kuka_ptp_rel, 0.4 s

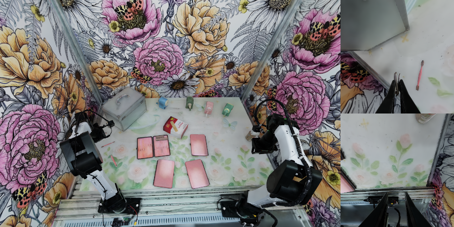R joints -20 88 78 -81 0 -21, 242 -394 154, -1 0 -100, 0 -100 0, 33. L joints 33 106 73 -36 18 86, 372 485 65, 44 -8 -89, -76 -56 -33, 10. Camera -130 66 885, 64 0 -76, 3 -100 2

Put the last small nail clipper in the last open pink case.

R: GRIP(31.8)
L: PTP_REL {A1 -17.59, A2 -12.90, A3 -12.20, A4 0.79, A5 -6.56, A6 -28.13}
L: GRIP(4.2)
